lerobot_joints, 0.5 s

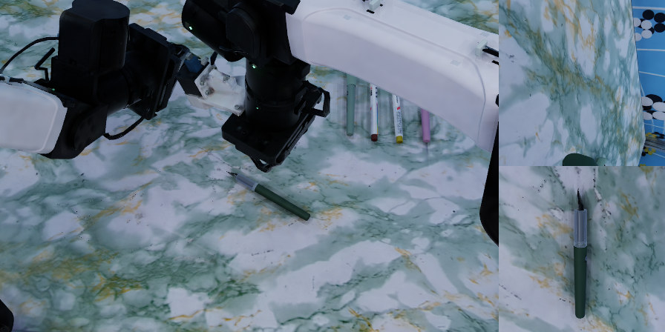R joints 52 121 108 -77 0 -11, 253 18 106, 0 0 -100, 89 -46 0, 29. L joints -18 92 36 28 6 -83, 398 150 92, 78 -38 -50, 42 -27 86, 16. Camera -109 9 707, 49 5 -87, 10 -100 0
{"right_j1.pos": 52.3, "right_j2.pos": 121.2, "right_j3.pos": 107.6, "right_j4.pos": -76.7, "right_j5.pos": 0.5, "right_j6.pos": -11.2, "right_grip.pos": 30, "left_j1.pos": -18.1, "left_j2.pos": 92.4, "left_j3.pos": 35.6, "left_j4.pos": 28.0, "left_j5.pos": 5.7, "left_j6.pos": -83.3, "left_grip.pos": 17}

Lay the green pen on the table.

{"right_j1.pos": 52.2, "right_j2.pos": 121.6, "right_j3.pos": 102.6, "right_j4.pos": -71.3, "right_j5.pos": 0.6, "right_j6.pos": -11.1, "right_grip.pos": 32, "left_j1.pos": -18.0, "left_j2.pos": 92.4, "left_j3.pos": 35.7, "left_j4.pos": 27.7, "left_j5.pos": 5.9, "left_j6.pos": -83.2, "left_grip.pos": 0}
